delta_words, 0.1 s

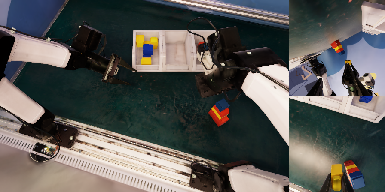R 194 542 296, 0 95 32, 97 -8 24, 15. L -54 597 370, 89 40 -20, 38 -45 80, 49. Camera 699, -1 90 44, 100 1 0

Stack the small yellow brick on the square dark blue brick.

R right 31 up 9 near 20 tipnear 4 ccw 11 tipright 4 close 15 L right 0 open 1
